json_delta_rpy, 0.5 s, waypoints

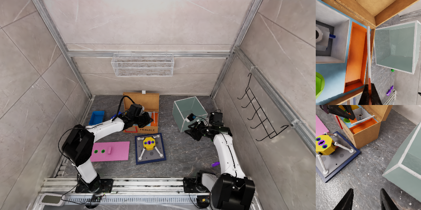R 269 -243 201, 47 60 -65, 79 -62 0, 39. L 369 -13 149, 40 -65 -65, 11 -66 74, 2. Camera -131 -48 905, 65 -1 -76, 0 -100 1

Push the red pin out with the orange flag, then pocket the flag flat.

{"right": {"position": {"x": 0.2, "y": 0.1, "z": 0.0}, "rotation": {"roll": -0.2, "pitch": -0.2, "yaw": -0.2}}, "left": {"position": {"x": 1.7, "y": -16.8, "z": -12.2}, "rotation": {"roll": -0.9, "pitch": 2.1, "yaw": -2.8}, "grip": 0.00}}
